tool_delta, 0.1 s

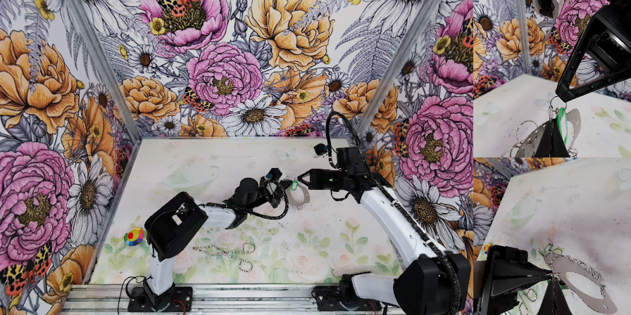R 225 661 466, -62 62 48, 78 52 34, 1. L 184 693 466, 89 4 46, 46 -2 -89, 2. Camera 886, 0 76 65, 100 0 0

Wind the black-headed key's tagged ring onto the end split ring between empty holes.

R515511498500508493499 L517493497504502501498
